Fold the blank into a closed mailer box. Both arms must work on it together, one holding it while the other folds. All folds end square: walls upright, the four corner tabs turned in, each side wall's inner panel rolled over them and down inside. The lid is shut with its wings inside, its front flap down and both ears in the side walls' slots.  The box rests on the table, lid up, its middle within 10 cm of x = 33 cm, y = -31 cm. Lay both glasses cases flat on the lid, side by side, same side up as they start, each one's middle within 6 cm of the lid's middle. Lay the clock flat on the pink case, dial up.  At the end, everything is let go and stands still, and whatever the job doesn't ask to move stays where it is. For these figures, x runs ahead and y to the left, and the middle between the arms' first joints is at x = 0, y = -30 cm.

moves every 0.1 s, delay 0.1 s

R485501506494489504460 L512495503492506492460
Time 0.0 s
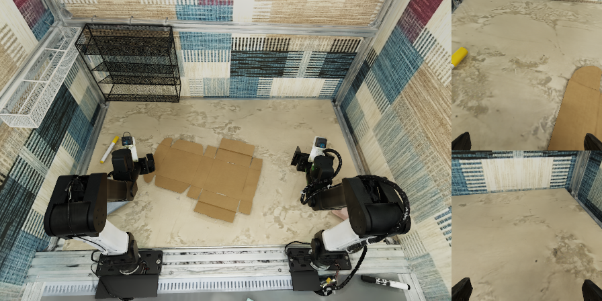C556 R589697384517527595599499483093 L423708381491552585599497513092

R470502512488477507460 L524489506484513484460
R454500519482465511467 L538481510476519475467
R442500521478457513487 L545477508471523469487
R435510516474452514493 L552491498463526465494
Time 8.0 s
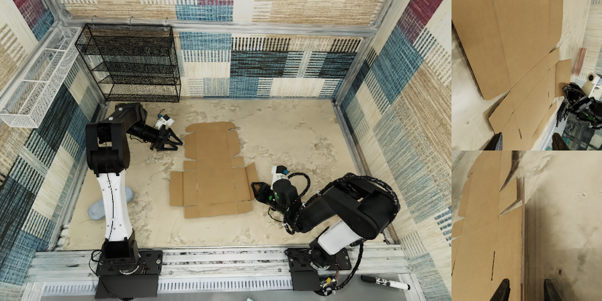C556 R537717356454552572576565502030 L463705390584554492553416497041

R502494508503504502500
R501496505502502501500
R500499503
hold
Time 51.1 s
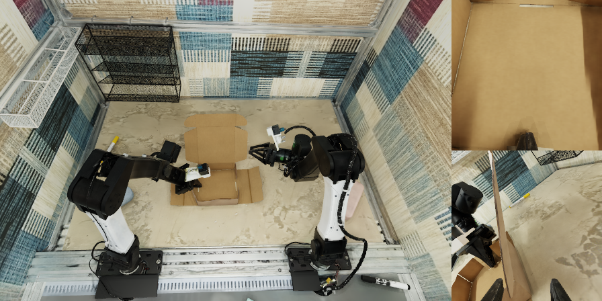C556 R533701384404509527527560575040 L485721355565576507510501400000

R536526439450517491500 L498504497
R531527440451519492500 L498504497
R520532441452517493500 L498504497
R510536438452516495500 L498504497
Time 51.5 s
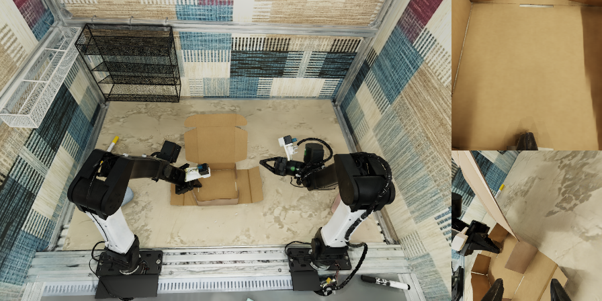C556 R543704371414531540547577543040 L485721355565576507510501400000

R501533442459511498500 L498504497
R494525444467507500500 L498504497
R495517458476503502500 L498503497
R498512470483502503500 L498504497
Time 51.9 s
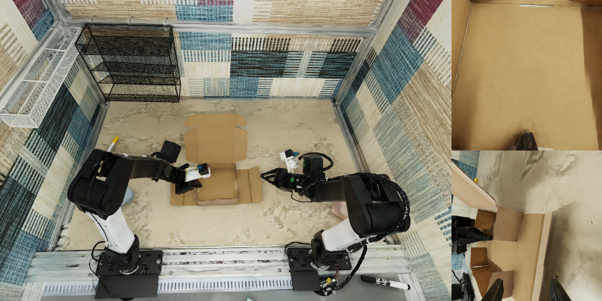C556 R544710359422548539557581513040 L485721355565576507510501400000

R500509479487501504500 L498504497
R499508479488499505500 L498504497
R498506479489498505500 L498504497
R498506479490497506500 L498504497
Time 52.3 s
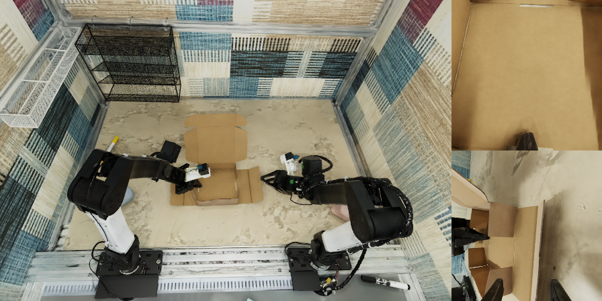C556 R544712358424551539558581507040 L485721355565576507510501400000

R497503481492497505500 L498503497
R497499487495497505500 L498504497
R497496493498497504500 L498504497
R498496497500498503500 L498504497
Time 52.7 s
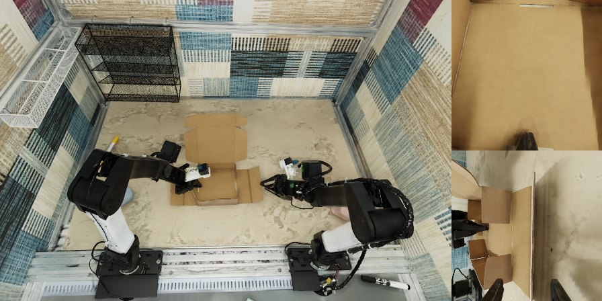C556 R544713353422552534556583502040 L485721355565576507510501400000

R499498499 L498504497
L498504497
L498504497
L498504497
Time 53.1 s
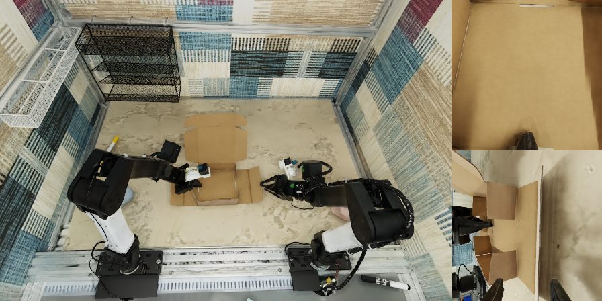C556 R543713352420550532554584502040 L485721355565576507510501400000

L498504497
R498506510501503500500 L498504497
R495511519502506500500 L498504497
R487514515501504499500 L498504497
R480511508501501499500 L498504497
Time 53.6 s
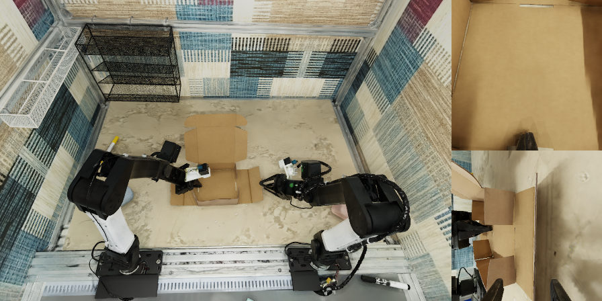C556 R542715354420550533553585500040 L485721355565576507510501400000

R484502507503500499500 L498503497
R493499509504501499500 L498504497
R500502509503503499472 L498504497
R500505508502502498472 L498504497
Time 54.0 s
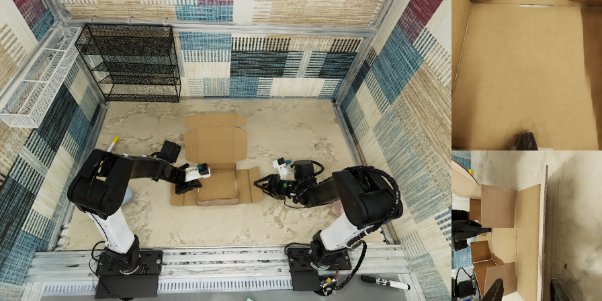C556 R538716354419549532552585502034 L485721355565576507510501400000

R501508506500502498485 L498504497
R501509504499502498500 L498504497
R507520498494504493488 L498504497
R513531492489506487488 L498504497
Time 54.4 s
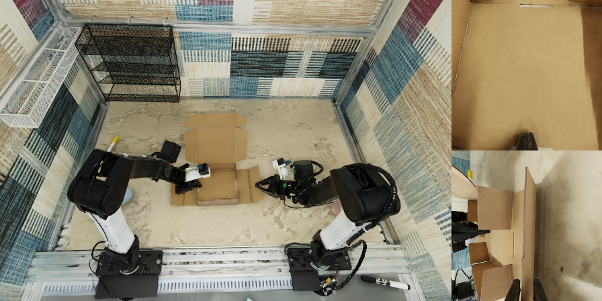C556 R538717355420550533553585501008 L485721355565576507510501400000

R516527491489506478500 L498504497
R517523489488507470500 L498504497
R515510491491507462500 L497504497
R516504493493507456500 L497504497
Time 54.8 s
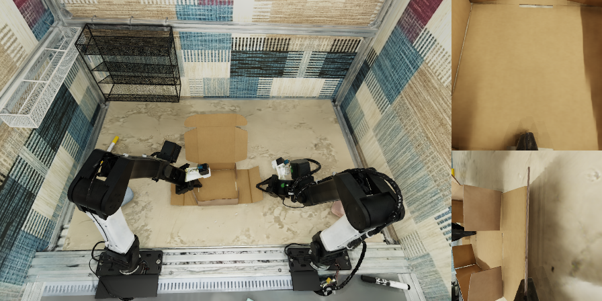C556 R538718355428561534565576502001 L485721355565576507509501400000

R515499495494507453500 L497504497
R515496496496507453500 L497504497
R515494496497507453500 L497504497
R514492495498507453500 L497504497
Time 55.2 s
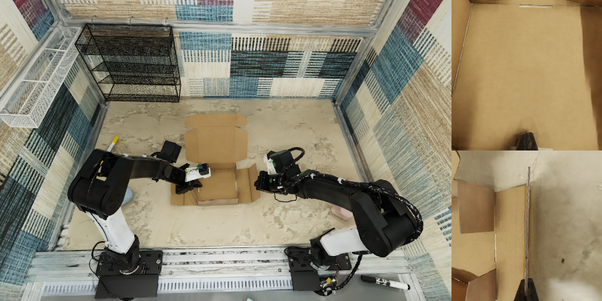C556 R536713355456583535589545504001 L485721355565576507509502400000

R513492495498506453500 L497504497
R513493495499506452500 L497504497
R513492494500505452500 L497504497
R513490494500505452500 L497504497498500503500
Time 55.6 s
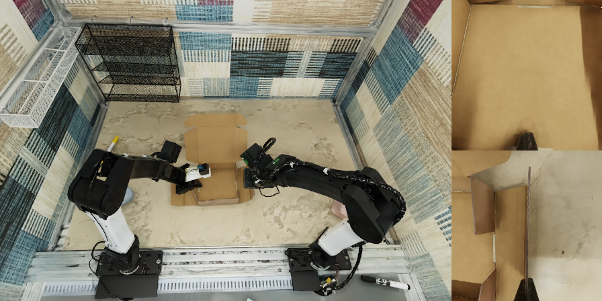C556 R532708355491593536600507505001 L485721355565576507509502400000

R506491495501504455500 L496504497498500503500
R500492497501503457500 L496504497498499503500
R494495499502501466500 L496504497498499503500
R488498502503500474500 L497504497498499503500
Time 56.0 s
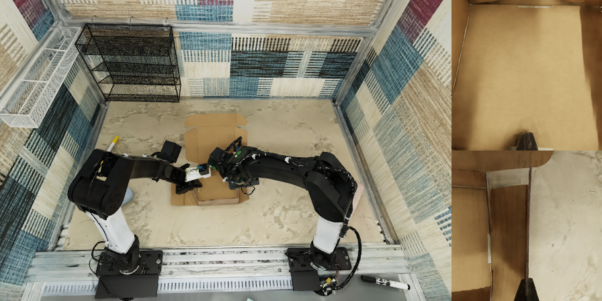C556 R527706355528589536595468506001 L485721355565576507509502400000

R492499503503500484500 L497504497498499502500
R495499503503500491500 L497504497
R497501501501500497516 L497504497
R496503499499500499516 L497504497498500502500
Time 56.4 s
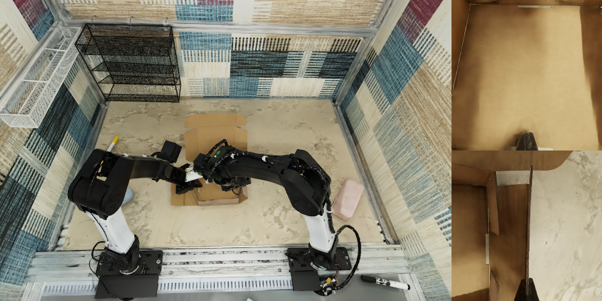C556 R525706354541583537589454506003 L485721355565576507509502400000

R484490503501499507511 L496504497498500502500
R474476507503498514500 L497504497498500502500
R475471509505497520534 L497504497498499502500
R480468510507495525534 L497504497498499502500
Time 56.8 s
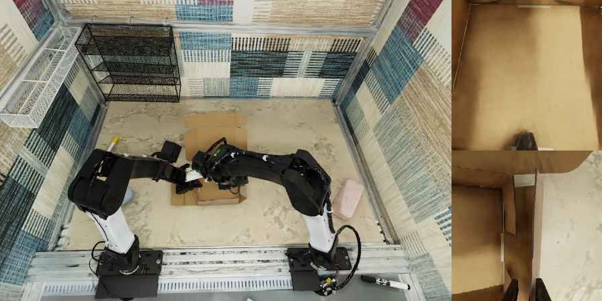C556 R520705355533587536593463506024 L485721355565576507509502400000

R501470507508496529518 L497504497498499502500
R518477505509497531500 L496504497498499502500
R520492505508498532500 L496504497498500502500
R510501507509497533500 L497504497
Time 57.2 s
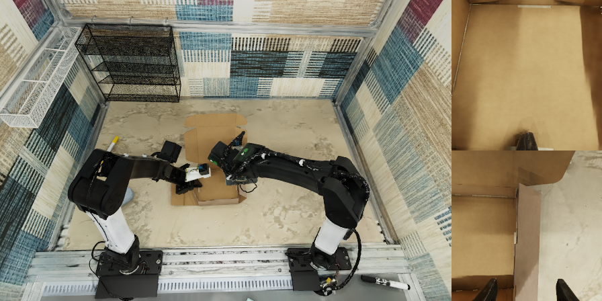C556 R524698354506591541599491506050 L485721355565576507509502400000

R513518503507498526500 L497504497498499502500
R523530498504500518500 L497504497498499502500
R515520500503500511500 L497504497498499502500
R502504506504499507500 L497504497498500502500
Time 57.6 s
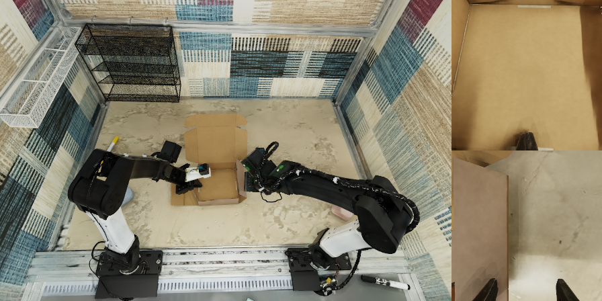C556 R535707351486590542599514503050 L485721355565576507509502400000

R490491511506498506500 L497504497
R491491508505498503500 L496504497498499502500
R496493506504499501500 L496504497498499502500
R498495505503500500500 L497504497498499502500
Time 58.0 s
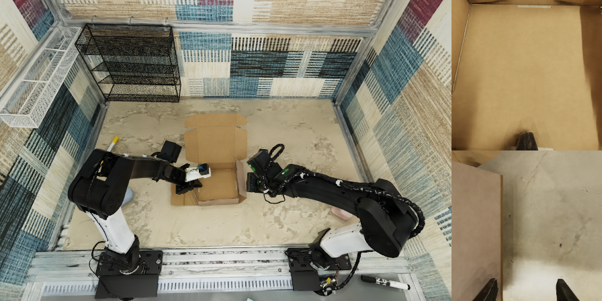C556 R534708352480588543598520504050 L485721355565576507509502400000

R499496504503500499500 L497504497498499502500
R500496503 L496504497498499502500
R500496503 L497504497
R500497503 L497504497
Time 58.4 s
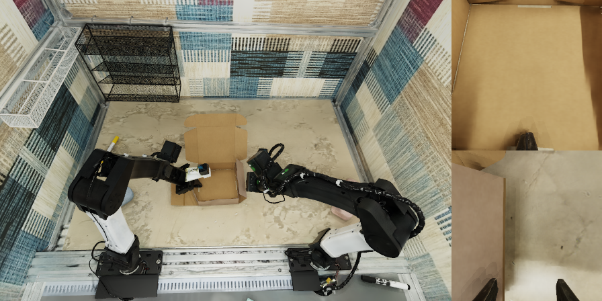C556 R534707353480588544598520504050 L485721355565576507509502400000

R500497502 L496504497
R499497502 L496504497498500502500
R499498501 L497504497
L497504497498499502500
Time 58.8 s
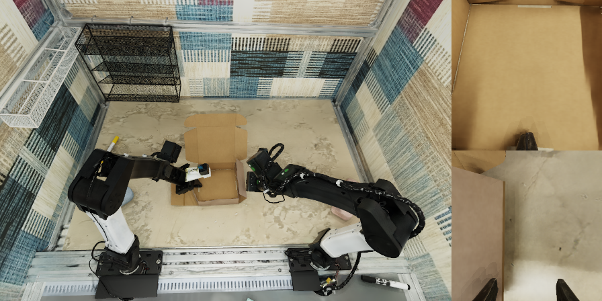C556 R534707353481587545598519505050 L485721355565576507509502400000

L497504497498499502500
L497504497498499502500
R493499502502503502500 L497504497
R486498504505505503500 L497504497498500502500
R479496503506505502500 L496504497498500502500
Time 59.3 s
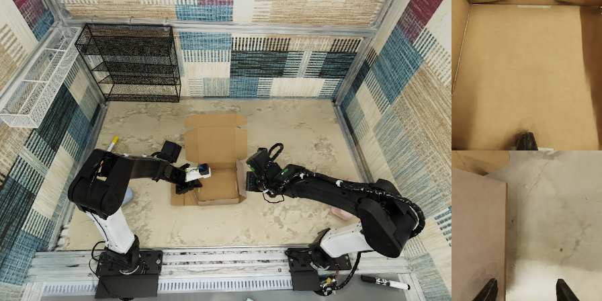C556 R533706353481586546598519505050 L485721355565576507509502400000

R476498503506505501500 L496504497498499502500
R476501503506505498500 L497504497498499502500
R478504503506505496500 L497504497498499502500
R480509502506505493500 L497504497498499502500
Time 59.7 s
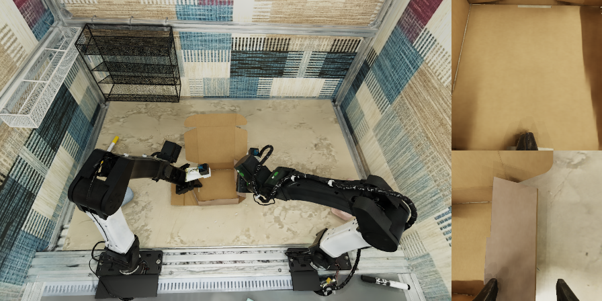C556 R524704353481583552598519506050 L485721355565576507509502400000

R483514502506504491500 L496504497498500502500
R491521502505504489500 L497504497
R498525502504504487500 L497504497498499502500
R505526502502503488500 L497504497498499502500
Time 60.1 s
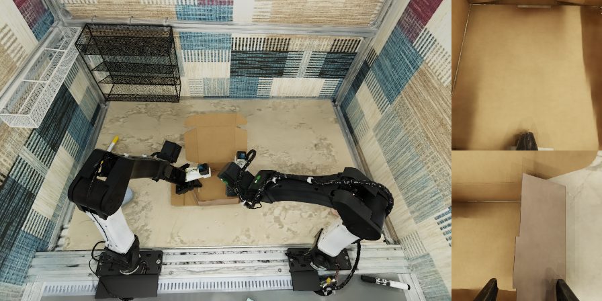C556 R517708352488581557599510507050 L485721355565576507509502400000

R507526500501503489500 L496504497498499502500
R508521499500502492500 L496504497498500502500
R507519497498502494500 L497504497
R507518497497502496500 L497504497498499502500
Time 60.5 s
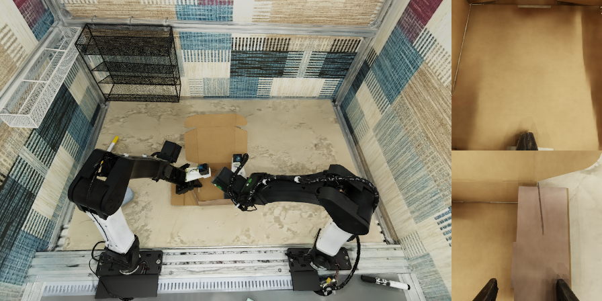C556 R517710353495579561600501507050 L485721355565576507509502400000

R507518497496502496500 L497504497498499502500
R507518496496502496500 L497504497498499502500
R507518496496501497500 L497504497498500502500
R507518495495501497500 L497504497
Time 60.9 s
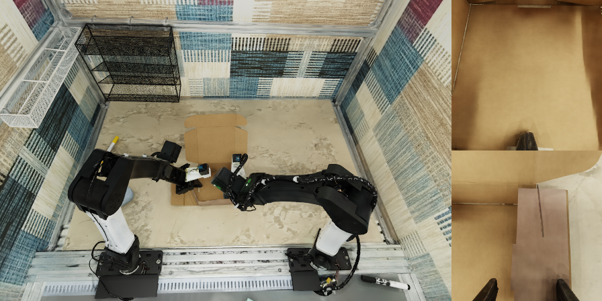C556 R517710354496579562600500506050 L485721355565576507509502400000

R507517495495501497500 L497504497498499502500
R507517495495501497500 L496504497498499502500
R503507496497500498500 L497504497498499502500
R500496497498499500500 L497504497498500502500
R490490497496496507500 L497504497498500502500
R480484495494494514500 L496504497498499502500
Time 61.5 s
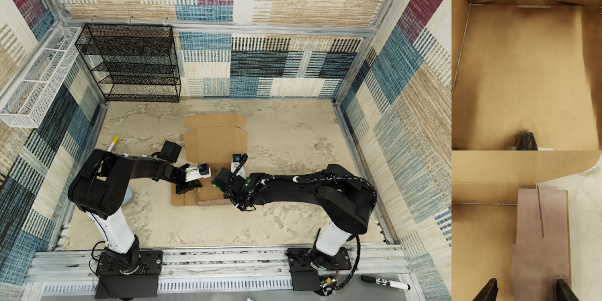C556 R517710353496579561600501506050 L485721355565576507509502400000

R492482497492495523500 L497504497498499502500
R507482500492497530500 L497504497498499502500
R515486504493498532500 L496504497498499502500
R509491503495497531500 L496504497
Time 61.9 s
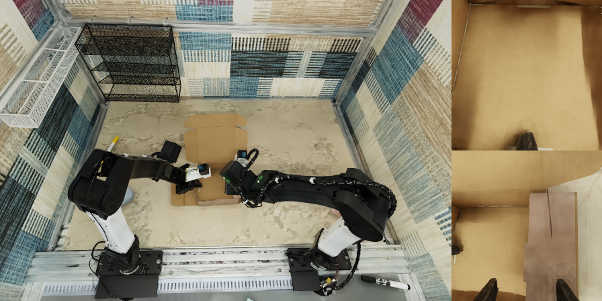C556 R518705354478580556597522507050 L485721355565576507509502400000

R505510498495496523500 L497504497
R509526492494497516500 L497504497
R508523492495497510500 L496504497498500502500
R501510496498497507500 L496504497498500502500
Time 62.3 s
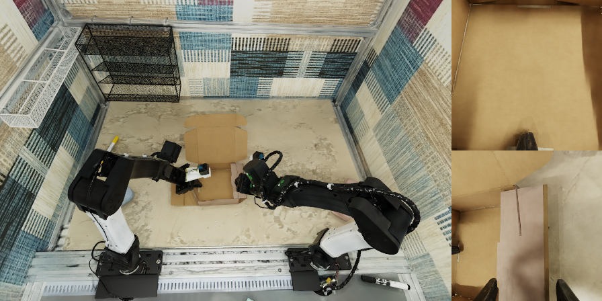C556 R524710353464578552592540503050 L485721355565576507509502400000

R493497500501497507500 L497504497498499502500
R494496500501498505500 L497504497498499502500
R497499499500498503500 L496504497498499502500
R499501498 L496504497498500502500
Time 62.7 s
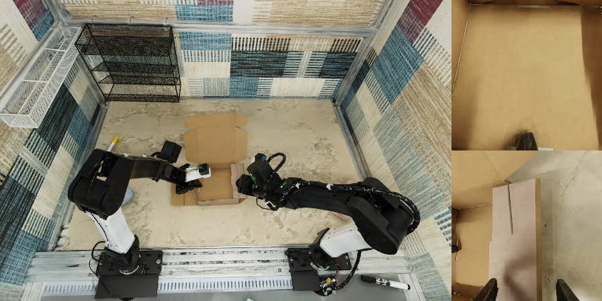C556 R524711353461576551590544503050 L485721355565576507509502400000

R500501498 L497504497498500502500
R500501498 L497504497498499502500
L497504497498499502500
L496504497498499502500
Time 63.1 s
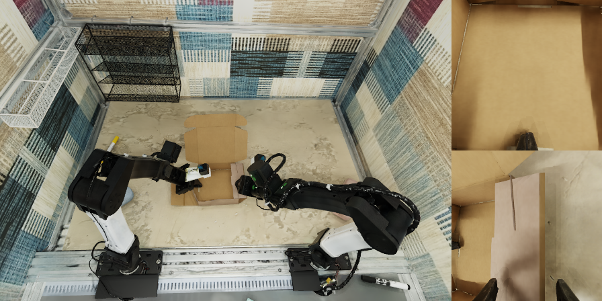C556 R524711353459576550589546504050 L485721355565576507509502400000

L496504497498499502500
L497504497
L497504497498500502500
L496504497498500502500
L496504497498499502500
R497502500501502497500 L497504497498499502500
R493503500502504494500 L497504497498499502500
R488503501502505492500 L497504497498499502500
R484502502502505491500 L496504497498500502500
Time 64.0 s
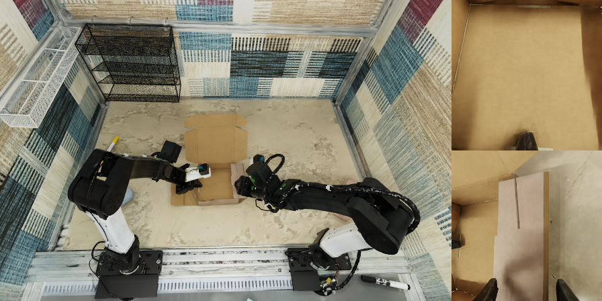C556 R522711352460576551590544505050 L485721355565576507509502400000

R481498504502504493500 L496504497498500502500
R479497502502502494500 L497504497498499502500
R493501502502504491500 L497504497498499502500
R507506503502505489500 L496504497498499502500
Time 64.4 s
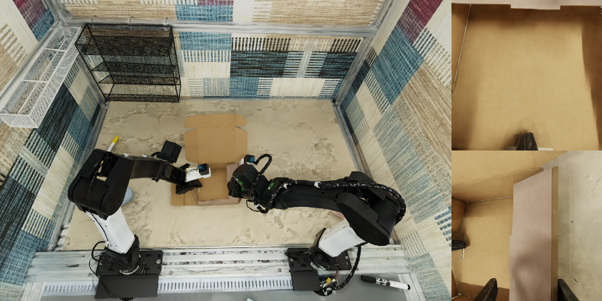C556 R516711352465577553592538507050 L485721355565576507509502400000

R515507503503506483500 L496504497498500502500
R516507502504505478500 L497504497498500502500
R513507501504504475500 L497504497498499502500
R513507501504503473500 L496504497498499502500
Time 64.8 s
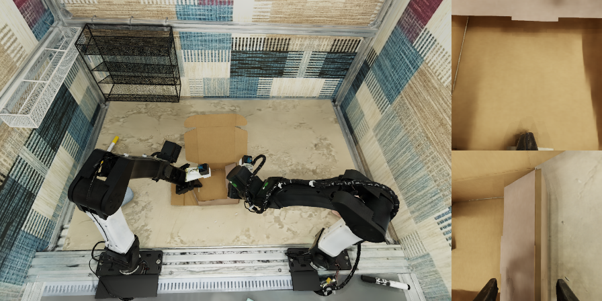C556 R517712352476580556597525505050 L485721355565576507509502400000

R510509502503502475500 L496504497498499502500
R506510502502501477500 L497504497498500502500
R505508502501501483500 L497504497498499502500
R506505502501501488500 L497504497498499502500
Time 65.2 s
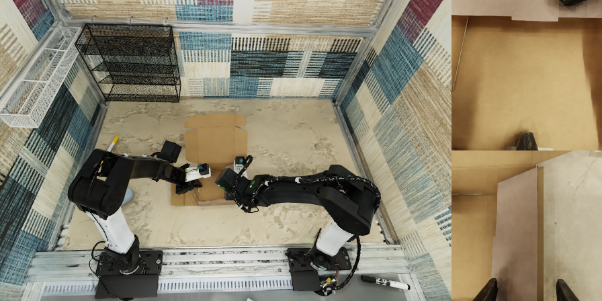C556 R517714352491582557600507506050 L485721355565576507509502400000

R508503501501501492500 L497504497498499502500
R507502501501501494500 L496504497498500502500
R505502501501501494500 L496504497498500502500
R505502501501501494500 L497504497498499502500
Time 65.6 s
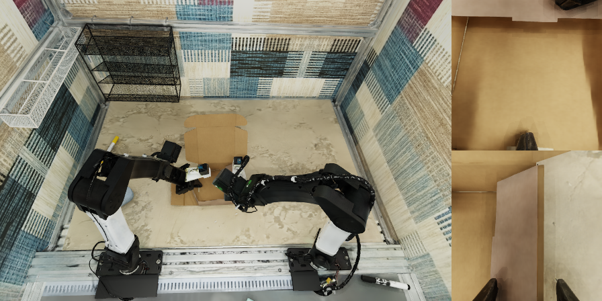C556 R518714352494582557600503506050 L485721355565576507509502400000

R504501501501501495500 L497504497498499502500
R502501500501501497500 L496504497498499502500
L497504497
L497504497498500502500
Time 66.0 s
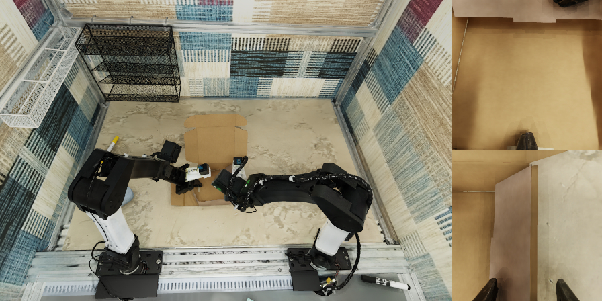C556 R519715352498581558600498505050 L485721355565576507509502400000

L497504497498500502500
L497504497498499502500
L496504497498499502500
R499500500500500501460 L496504497498499502500
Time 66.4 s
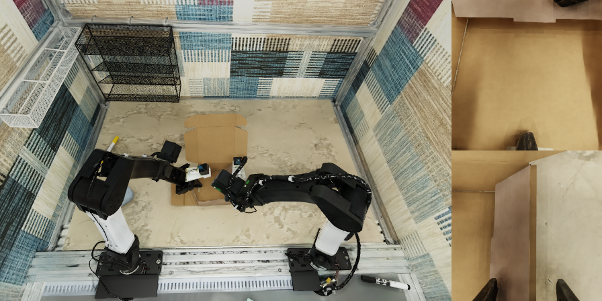C556 R519715352499581558600497505050 L485721355565576507509502400000

R499500500500500501460 L497504497498500502500
R499500500500500501475 L497504497498500502500
R499500500500500501495 L497504497498499502500
L496504497498499502500
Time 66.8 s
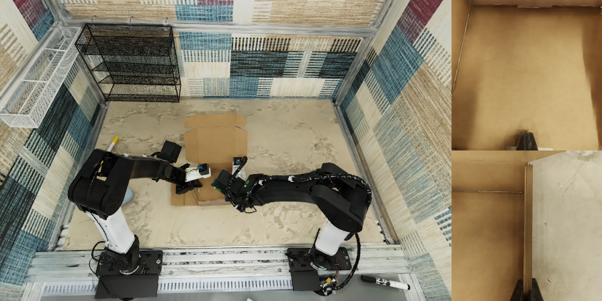C556 R520715352500581558600497505006 L485721355565576507509502400000

L497504497498499502500
L497504497498499502500
R498500500500500501506 L497504497498500502500
L496505494497500503500
L495506491495500503500
L494501486494503504500
L493497482493507504500
L481485484494507504514
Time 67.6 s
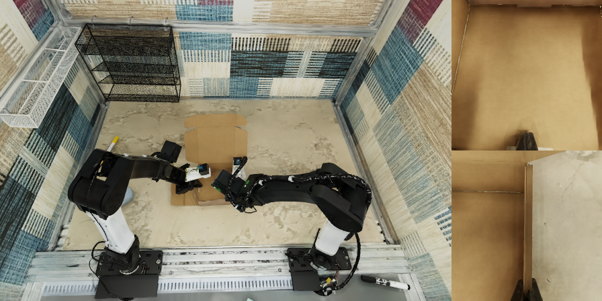C556 R520715352500581558600497505005 L485721355565576507508502400000

L470474489496506502514
L463469498499501500511
L462464511504498498500
R502501500 L480467514508499496540
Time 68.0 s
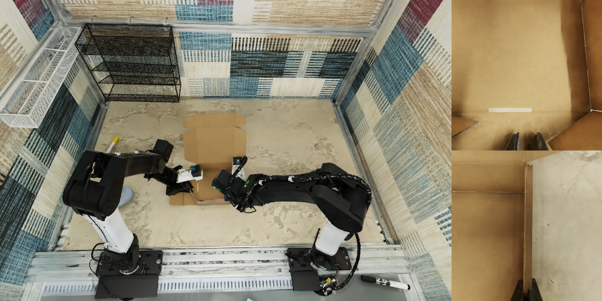C556 R519715352498581559600499505005 L475720351560580499507493400013

R502501499 L495471513509501495540
R502501500 L504476510508502495540
R502501499 L506478510507502495521
R502501499 L506478514508500495511
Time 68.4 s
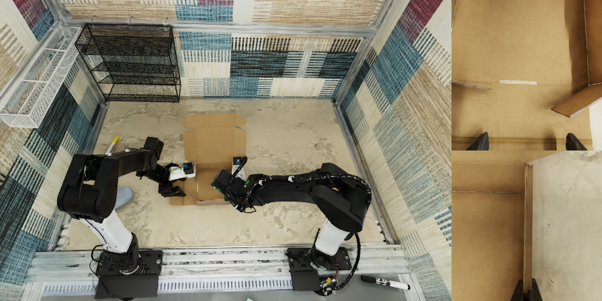C556 R519715352498581559600499505005 L470718352559581500508494401068

R502501500 L506477517508498495500
R502501500 L514480516507499495500
R502501500 L522483514506500495500
R502500500 L525484513506500495500
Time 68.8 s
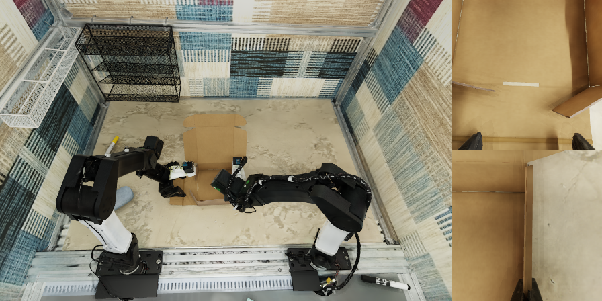C556 R519715352498581559600499505005 L471716352560580501508495400073

L524485513506500495500
L520485513506499496500
L518486512505500496500
L513487507504502497500
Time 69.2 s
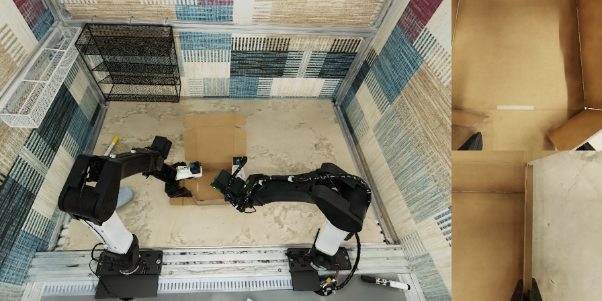C556 R519715352498581559600499505005 L477716352560580500506496400073

L508488502503504497500
L495483505501499495500
L485477509499494494500
L483474508491485490467
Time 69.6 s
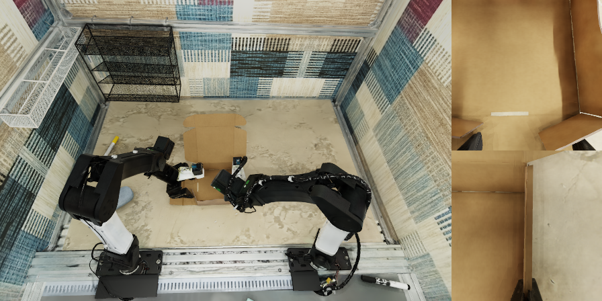C556 R519715352498581559600499505005 L477716350560580498505494400073

L487471507485478486467
L489471504476470482482
L486472503469463480500
L481473505465458479500
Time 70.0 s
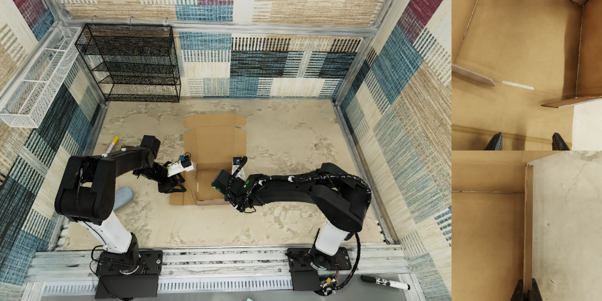C556 R519715352498581559600499505005 L469713351566576499527476407041

L480474506464455478500
L480480507463454477500
L480486507463454476500
L482495504464456477500
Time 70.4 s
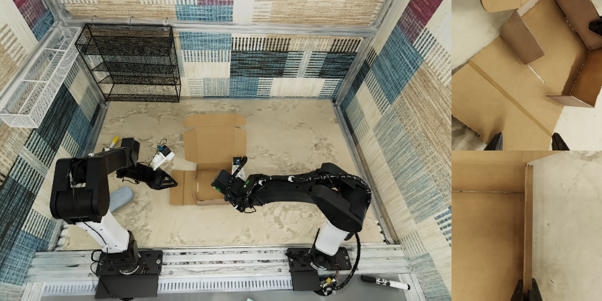C556 R519715352498581559600499505005 L460710353575566508557441443040

L484502502466459478500
L490505499473468482500
L492504499479475485500
L497498504489484489500
